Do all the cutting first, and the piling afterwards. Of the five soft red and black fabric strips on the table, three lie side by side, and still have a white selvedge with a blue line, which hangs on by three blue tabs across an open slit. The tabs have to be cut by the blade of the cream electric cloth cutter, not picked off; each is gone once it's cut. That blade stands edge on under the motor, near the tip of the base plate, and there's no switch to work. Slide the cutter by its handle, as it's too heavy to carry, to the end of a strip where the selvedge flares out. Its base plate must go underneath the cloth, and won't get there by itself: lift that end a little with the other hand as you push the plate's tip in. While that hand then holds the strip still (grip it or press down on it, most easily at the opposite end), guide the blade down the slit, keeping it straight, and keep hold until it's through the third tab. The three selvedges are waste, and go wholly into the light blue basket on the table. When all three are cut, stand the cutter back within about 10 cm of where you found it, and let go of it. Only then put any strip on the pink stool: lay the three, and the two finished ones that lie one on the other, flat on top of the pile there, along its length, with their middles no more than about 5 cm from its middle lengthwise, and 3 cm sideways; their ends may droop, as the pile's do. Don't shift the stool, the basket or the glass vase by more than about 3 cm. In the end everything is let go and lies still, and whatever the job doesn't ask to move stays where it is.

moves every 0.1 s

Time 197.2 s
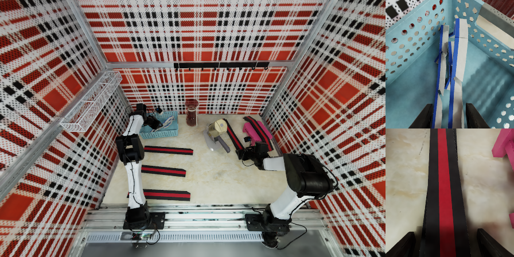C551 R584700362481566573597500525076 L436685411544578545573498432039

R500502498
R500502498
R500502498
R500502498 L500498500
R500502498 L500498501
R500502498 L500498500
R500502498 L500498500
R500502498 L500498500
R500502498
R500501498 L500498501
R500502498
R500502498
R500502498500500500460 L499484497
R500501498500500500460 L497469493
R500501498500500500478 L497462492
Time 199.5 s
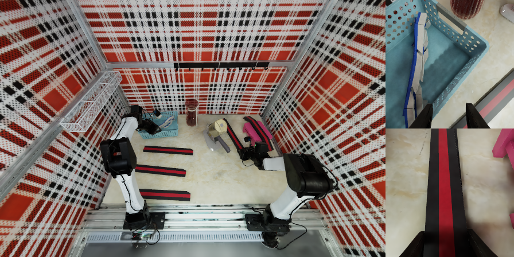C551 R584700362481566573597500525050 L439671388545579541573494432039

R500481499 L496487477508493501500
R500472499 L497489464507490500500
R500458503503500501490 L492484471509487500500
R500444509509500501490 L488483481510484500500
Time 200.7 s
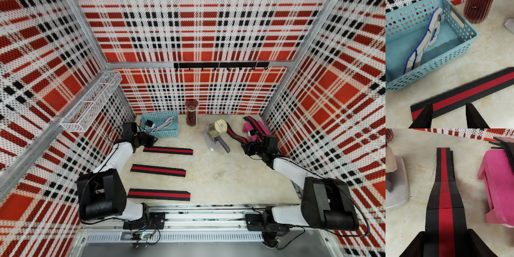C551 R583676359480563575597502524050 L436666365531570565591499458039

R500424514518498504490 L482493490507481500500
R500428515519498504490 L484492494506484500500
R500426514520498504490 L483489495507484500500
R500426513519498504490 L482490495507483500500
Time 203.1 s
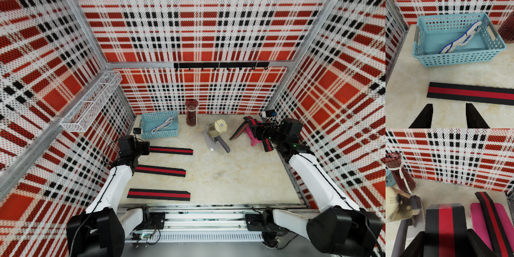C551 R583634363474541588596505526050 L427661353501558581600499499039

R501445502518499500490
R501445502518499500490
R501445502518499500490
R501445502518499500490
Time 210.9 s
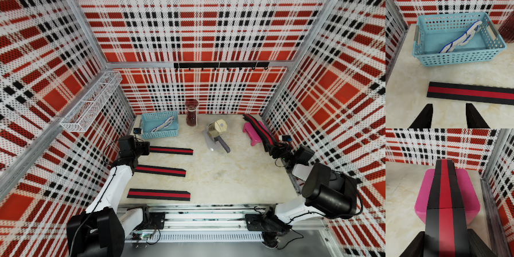C551 R622673358482534592598501519050 L427661353501559581600499499039

R499513491497499501490
R499511493497498501490
R498509495497498501490
R498508496497498501490
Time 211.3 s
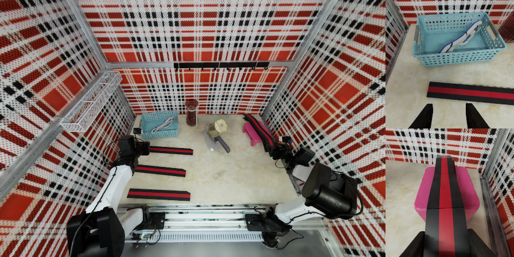C551 R622674357482534592598500519050 L427661353501559581600499499039

R498509496497499501490
R498508496497499501490
R497509496497499501490
R497508496497499502490
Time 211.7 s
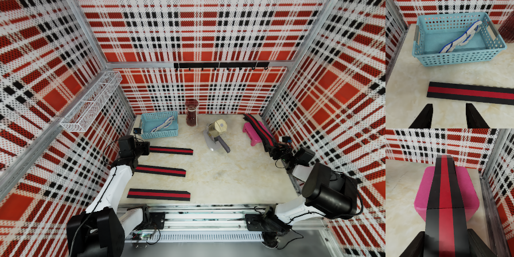C551 R622674357482534592598499520050 L427661353501559581600499499039

R497508496497499502490
R497507497497499502490
R497505498
R498503499
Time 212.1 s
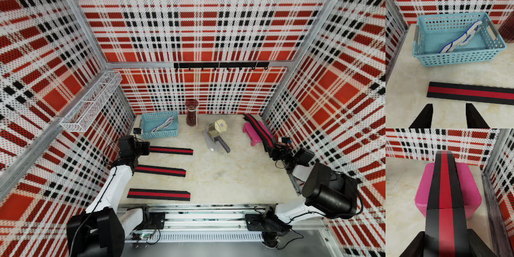C551 R622676356481536591598501520050 L427661353501559581600499499039

hold
hold
hold
hold
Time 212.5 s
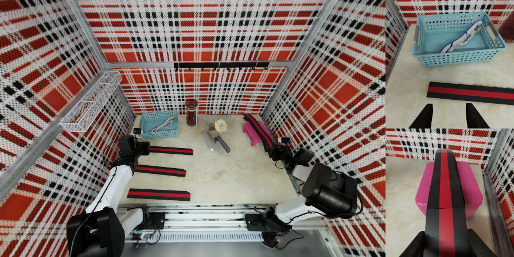C551 R622676356480537591598502520050 L427661353501559581600499499039

hold
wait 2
R500499500501500500523
R500499500501500500523
R501499500500500500517
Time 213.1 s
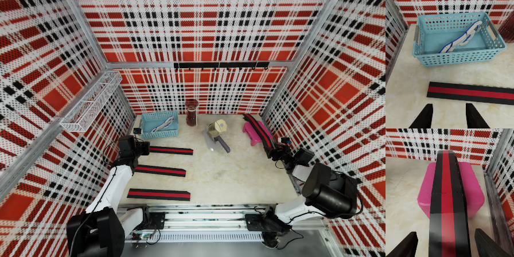C551 R621676356479536591598502522071 L427661353501559581600499499039

R502499501
R503500501
R503500501
R503500501
R503500501
R506493488
R509486475
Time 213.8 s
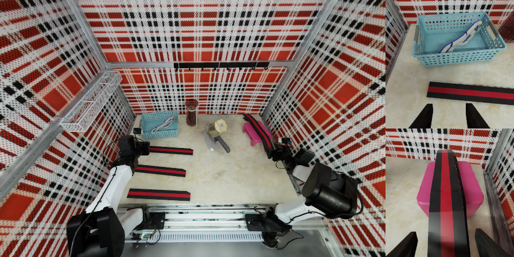C551 R622676354480537591598503520071 L427661353501559581600499499039

R507484472
R498479467
R491482464500495500500
R489487466498495501500
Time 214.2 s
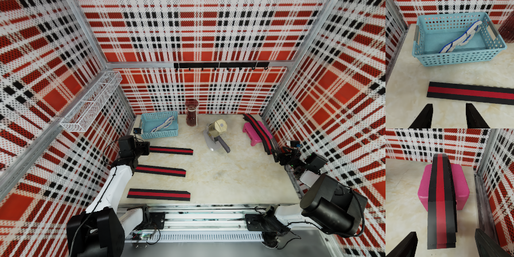C551 R626669345484535592598500517071 L427661353501559581600499499039

R475491473497493501500
R458496479495490501500
R450499481494489501500
R445500485493489500500
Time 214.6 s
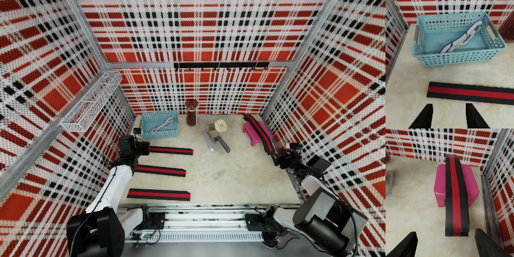C551 R617665339478538590597498524071 L427661353501559581600499499039

R446502487492490499500
R448505488491491499500
R465507490493495500500
R467507490492496499500
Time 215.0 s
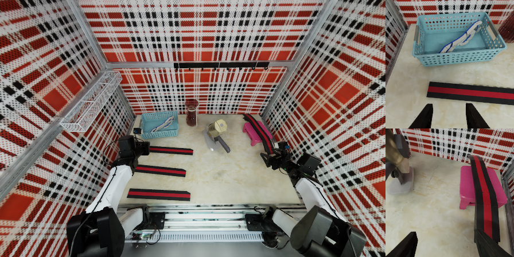C551 R603664338470542586594497534071 L427661353501559581600499499039

R463507490492496499500
R454504490492494499500
R467504490494496500500
R470505490492498500500
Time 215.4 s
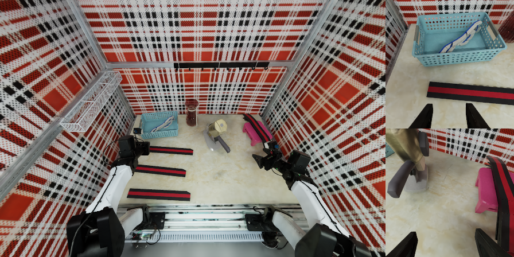C551 R590663336464546581591496542071 L427661353501559581600499499039

R467507490491498500500
R457504490491495499500
R469502492494498499500
R473501493494499499500
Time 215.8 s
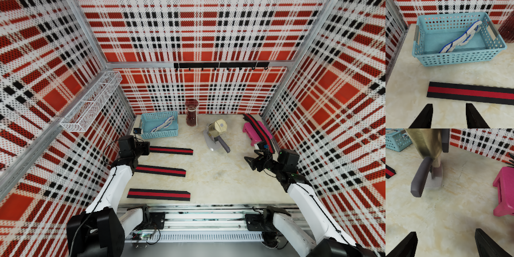C551 R578664334459552575587498549071 L427661353501559581600499499039

R470498494494499498500
R461496493494497498500
R472493496497498498500
R475490498498500498500
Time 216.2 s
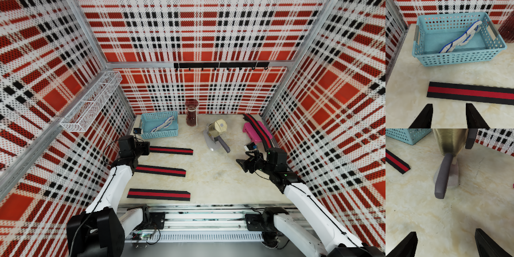C551 R566666332455558568583499556071 L427661353501559581600499499039

R472490499498499498500
R461490497497496498500
R472491499498498499500
R474494499498498499500
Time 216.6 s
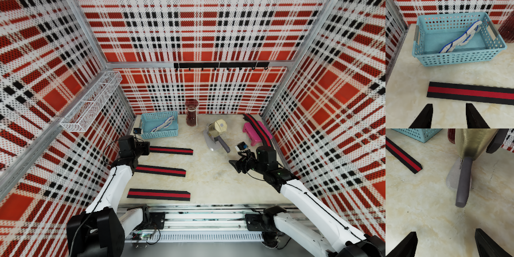C551 R555666330452561563579500561071 L427661353501559581600499499039

R470495498498497499500
R460495497498494498500
R470492499500496499500
R471493501501496500500
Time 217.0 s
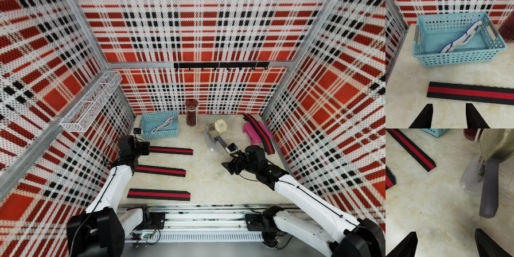C551 R544668328448566555573501568071 L427661353501559581600499499039

R468494501501494501500
R458496500501491501500
R466492501503493502500
R466492502504492503500
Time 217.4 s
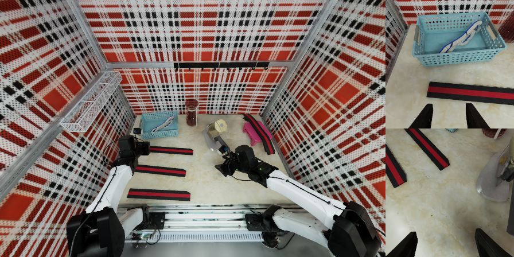C551 R534671326445569547567502575071 L427661353501559581600499499039

R463493503505491503500
R454497501504487503500
R463493501504490503500
R463493501505489504500
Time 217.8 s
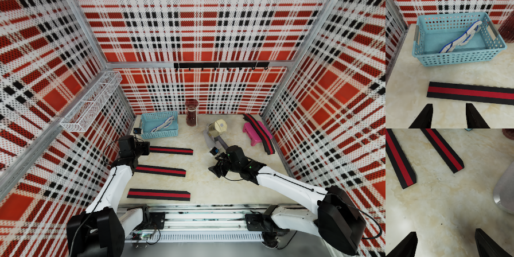C551 R524675325442570541559502581071 L427661353501559581600499499039

R460494500506486505500
R452500498505483505500
R462497498505486505500
R461496498505485505500
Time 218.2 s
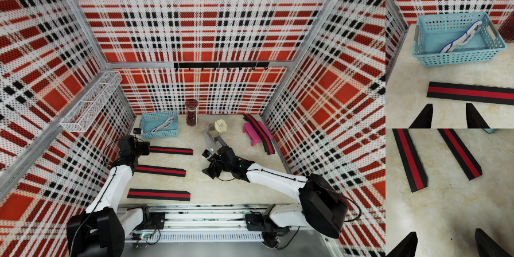C551 R515680324437570533549503587071 L427661353501559581600499499039

R457494498506484506500
R449499496505481505500
R461498495504485505500
R462498494504485505500
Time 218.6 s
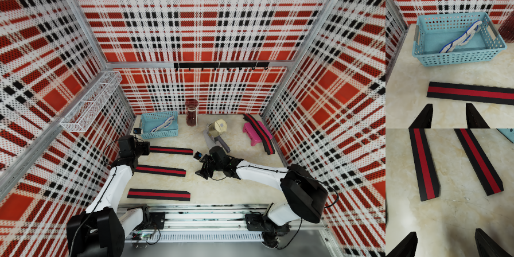C551 R504684323432570524536504593071 L427661353501559581600499499039

R460499495504484505500
R453501494504482505500
R462500494504484504500
R469501494504488504500
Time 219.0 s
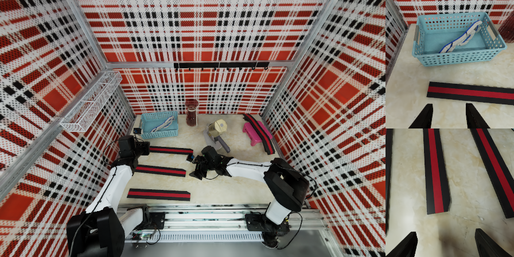C551 R494688323429569515523503597071 L427661353501559581600499499039

R473500496503491504500
R473501497503493504500
R475501497503493504500
R478499497503494504500
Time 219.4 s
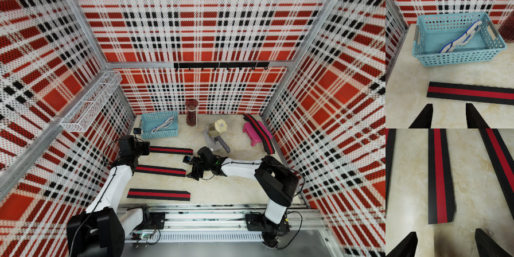C551 R489691322428569512519503598071 L427661353501559581600499499039

R480496498503495504500
R481495498503495504500
R482496497502495504500
R482497497502496503500
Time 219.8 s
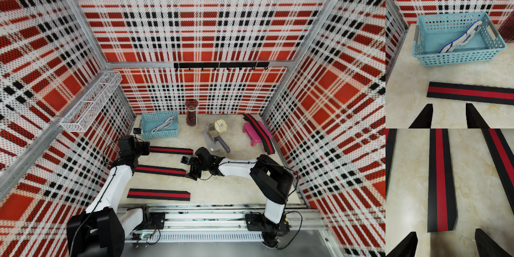C551 R486693323427568511517503599071 L427661353501559581600499499039

R483498497502496503500
R485495497502496503500
R488493498502497503500
R489492498502497503500
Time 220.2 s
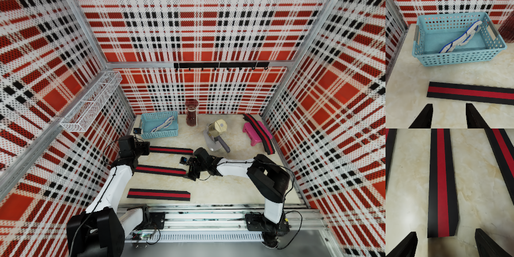C551 R484694323427568510516503599071 L427661353501559581600499499039

R490492498502497503500
R490493498502497503500
R490493497502497503500
R492494497502497503500
R495496498
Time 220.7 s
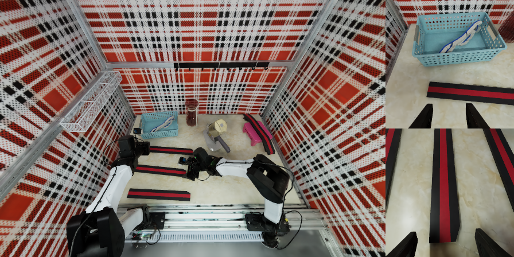C551 R482692322426566509514501599071 L427661353501559581600499499039

R498498500
hold
hold
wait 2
R492504501
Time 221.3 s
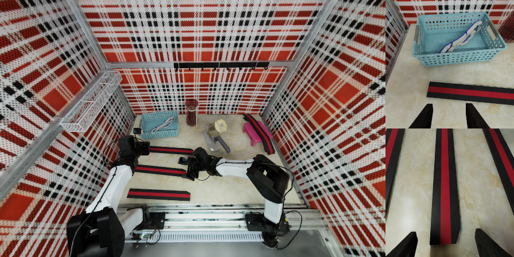C551 R482692322425565509513501599071 L427661353501559581600499499039

R484508501
R479510501
R480510500
R484507502
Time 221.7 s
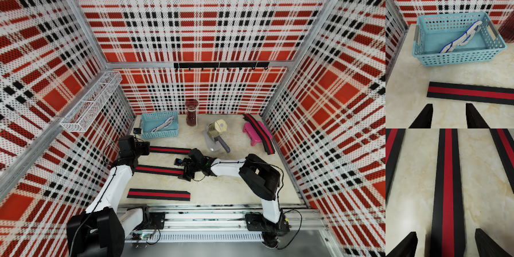C551 R475695322425565507510501600071 L427661353501559581600499499039

R491503504499504499500
R495505504499504499500
R497507504499504499500
R497510503499503499500
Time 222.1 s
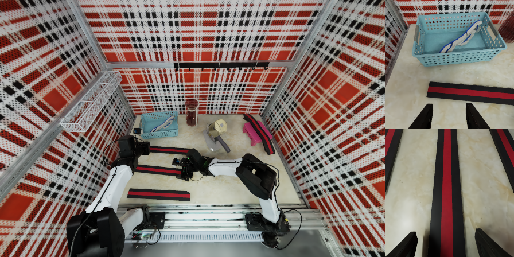C551 R473696322424565507510501599071 L427661353501559581600499499039

R497511502499503499500
R497509502500503499500
R496507502500503500500
R496505503500503500500
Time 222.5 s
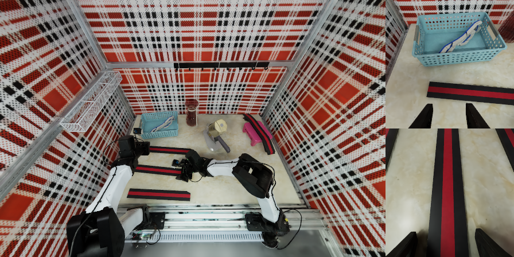C551 R472700322425566507510501599071 L427661353501559581600499499039

R498503503500503500500
R499501503500503499500
R500501502500503499500
R500501502500503499500
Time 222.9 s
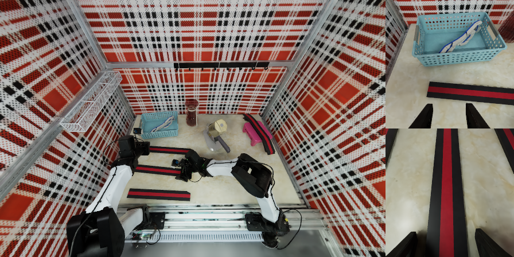C551 R471700323425565508510500599071 L427661353501559581600499499039

R501502501499503499500
R501501501499503499500
hold
hold
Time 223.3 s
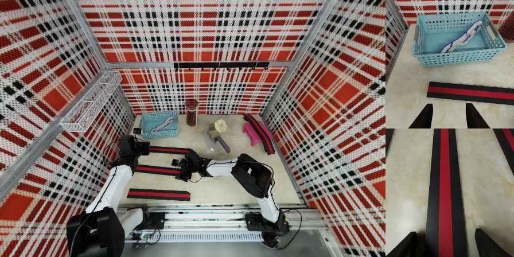C551 R472700323425566509513501599071 L427661353501559581600499499039

hold
hold
R501500500500500500465
R501500500500500500465
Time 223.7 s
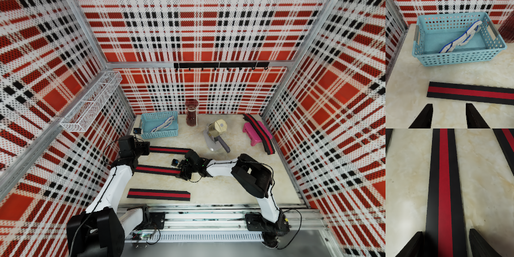C551 R472700323425566509513501599053 L427661353501559581600499499039

R501501500500500500481
R501501500500500500488
R501501500500500500488
R501500499500499500488
R501500499
R501500499
R501501499
R501501500
R500486500
R500472499
R501449500500500503490
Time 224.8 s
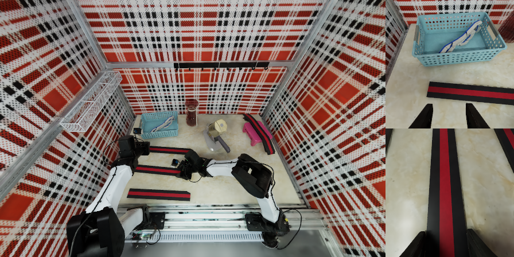C551 R472699323426567509513502599050 L427661353501559581600499499039

R500427500501500507490
R504411502503501512490
R503429502502501510490
R509434500501502510490
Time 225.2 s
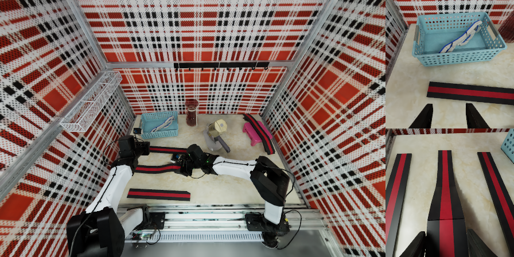C551 R472678322420560511513499599050 L427661353501559581600499499039

R520441500500504509490
R529434500500506511490
R535425499501507513490
R534421499502507514490
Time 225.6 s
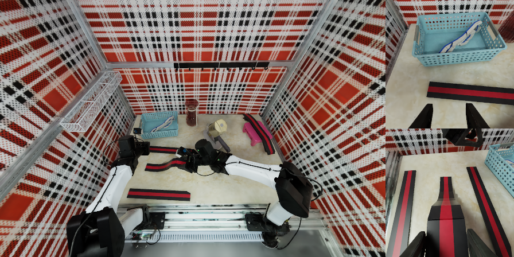C551 R480660322416551517519499598050 L427661353501559581600499499039

R534425498501507514490
R534430497500507513490
R535434496500507513490
R535434496500507513490
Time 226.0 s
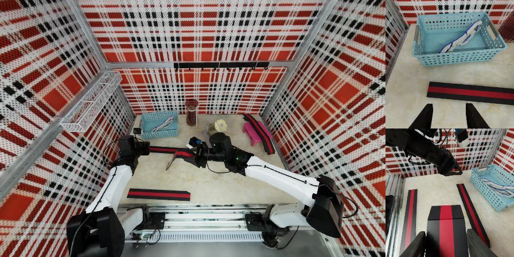C551 R490637322411538525526498596050 L427661353501559581600499499039

R536433495500507513490
R536432495500507513490
R525450497500505509490
R513465498500502507490
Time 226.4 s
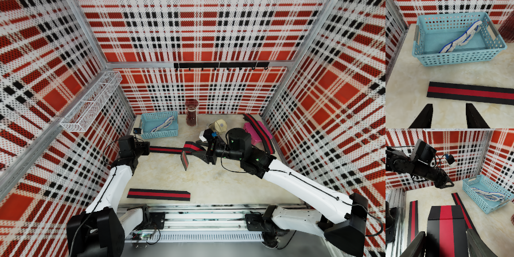C551 R499622321409529531532500595050 L427661353501559581600499499039

R505478499500501504490
R503485500500500503490
R503484500501501503490
R503482501502501504490
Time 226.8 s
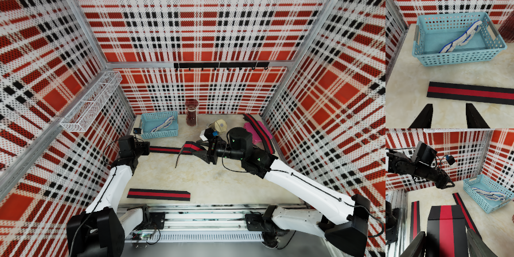C551 R499622320409529530532502595050 L427661353501559581600499499039

R503483501502501504490
R502486501502501503490
R502489499502500502490
R501492499
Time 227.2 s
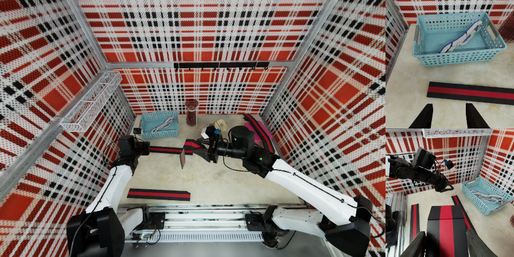C551 R500618321409527531533502594050 L427661353501559581600499499039

R501496499
hold
hold
hold
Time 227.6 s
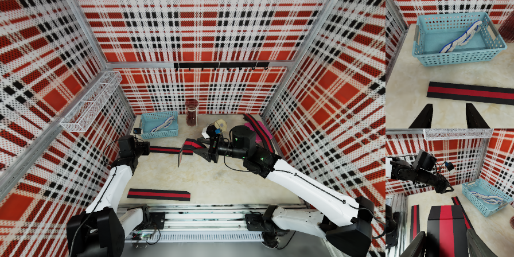C551 R500617320409526531533502594050 L427661353501559581600499499039

hold
R519488503501503500490
R539476505501506501490
R555463506501508501490
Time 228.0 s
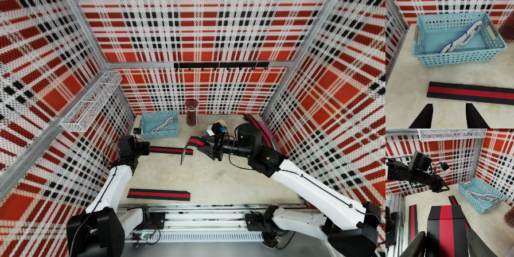C551 R507613323410525536538502592050 L427661353501559581600499499039

R560457503502507501490
R557462500500506500490
R555474501497505498490
R546488501495504496490
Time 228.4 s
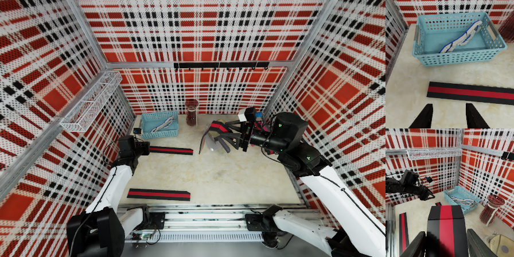C551 R529595325415518549549498587050 L427661353501559581600499499039

R539495502494503496490
R534498501494502497490
R522503499494500498490
R523502501495501498490
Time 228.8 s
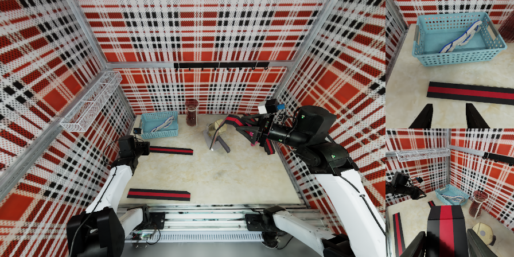C551 R541590327418520554555499583050 L427661353501559581600499499039

R526502504496502498490
R535498508496504499490
R525502508496503499490
R523507509495502499490
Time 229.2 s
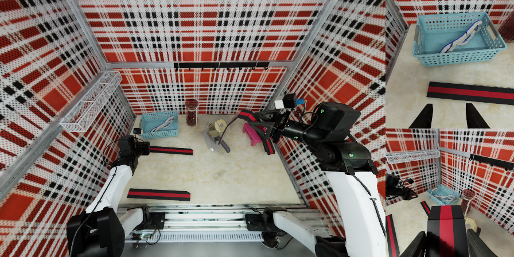C551 R552586329423519561562498578050 L427661353501559581600499499039

R526510512495503500490
R535508516495506500490
R526507513496504500490
R524509513496504500490
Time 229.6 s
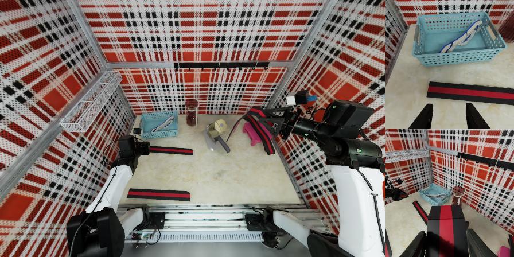C551 R563585333429520568569499573050 L427661353501559581600499499039

R527511515496505501490
R535512519496508501490
R527512517497506501490
R525513517497505501490
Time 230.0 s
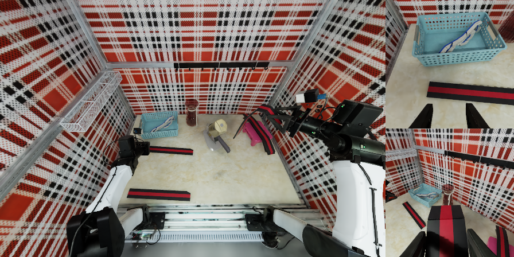C551 R574586337436520574576500565050 L427661353501559581600499499039

R528513519498506501490
R537515525498509501490
R528515522498507501490
R528517523498507501490
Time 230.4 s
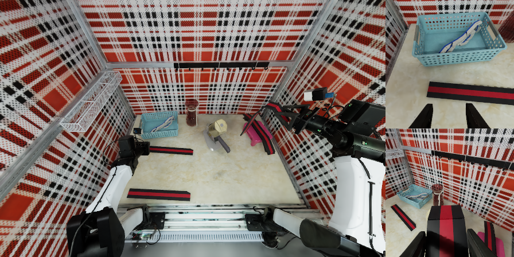C551 R583587341443519580582499558050 L427661353501559581600499499039

R531519524498509501490
R540522529497512502490
R533522526496510502490
R534523527496511503490
